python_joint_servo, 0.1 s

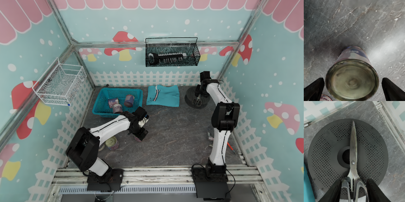R joints -1 127 114 -50 12 23, 541 -355 134, 44 -23 -87, -48 -88 -1, 37. L joints -37 89 59 -50 0 1, 240 124 82, 13 -10 -99, -61 -79 0, 93. Camera -118 42 881, 62 -1 -79, -1 -100 1
right.servo_j([-0.017, 2.213, 1.997, -0.870, 0.210, 0.408])
right.gripper.move(0.037)
left.servo_j([-0.648, 1.557, 1.032, -0.877, -0.002, 0.023])
left.gripper.move(0.093)

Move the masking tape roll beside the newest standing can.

right.gripper.move(0.038)
left.servo_j([-0.635, 1.491, 1.159, -1.064, -0.010, -0.144])
